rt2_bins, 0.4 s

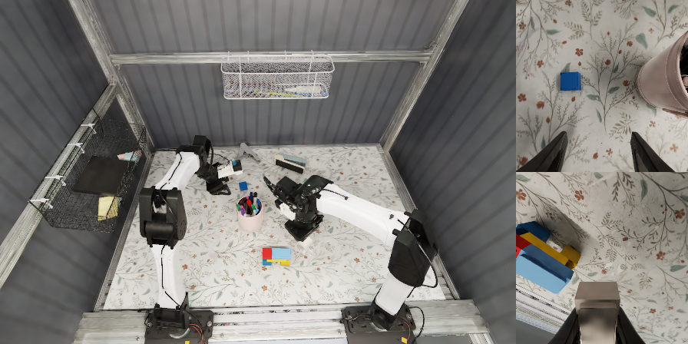R 223 -79 131, -2 -1 -100, 62 -79 0, 31. L 446 175 109, 12 -48 -87, -98 -17 -3, 59. Camera -128 60 889, 63 -1 -77, -3 -100 -1

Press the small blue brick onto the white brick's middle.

0 122 142 128 128 128 160 206 156 107 116 143 130 133 88
